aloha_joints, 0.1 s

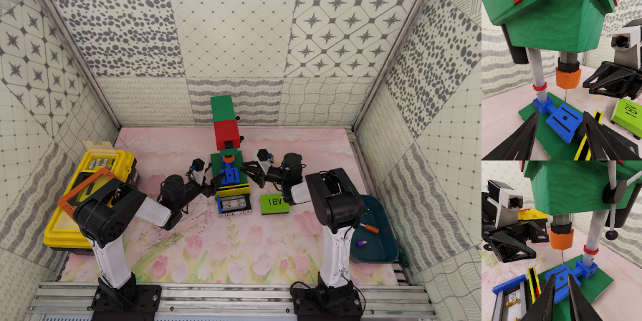R joints 15 118 52 58 -55 -7, 413 -49 136, 34 94 -8, 94 -34 0, 20. L joints -28 109 34 69 12 2, 395 56 136, 77 -64 -8, -64 -77 0, 65. Camera -120 -50 883, 60 2 -80, 2 -100 0
[-0.493, 1.904, 0.602, 1.208, 0.205, 0.037, 0.70, 0.260, 2.056, 0.902, 1.017, -0.958, -0.126, 0.21]

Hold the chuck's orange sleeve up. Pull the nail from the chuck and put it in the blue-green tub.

[-0.510, 1.914, 0.638, 1.328, 0.232, 0.007, 0.69, 0.285, 2.132, 0.925, 1.175, -0.936, -0.049, 0.22]
